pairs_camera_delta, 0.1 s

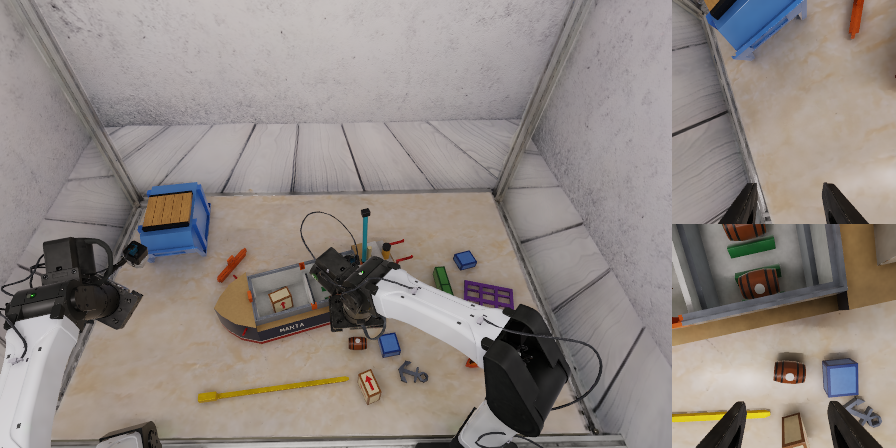R 42 202 817, 0 42 91, 100 -7 4, 61. L -425 149 757, -14 16 98, 88 47 5, 44. Camera 865, -1 -66 -75

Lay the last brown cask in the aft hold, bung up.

R: position x=+0 y=+14 z=+12 rotation rx=+4.3 ry=+1.5 rz=+3.9 grip=+1 | L: position x=+0 y=+0 z=+0 grip=-1
